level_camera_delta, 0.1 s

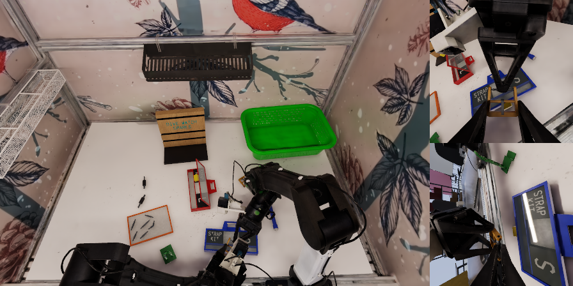R 60 782 252, -53 61 -59, 15 75 64, 4. L 41 785 217, 28 50 82, 87 22 -43, 46. Camera 876, -1 77 63, 100 1 0

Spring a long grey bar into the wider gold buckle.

R499499501501501503496 L502500499499500500454
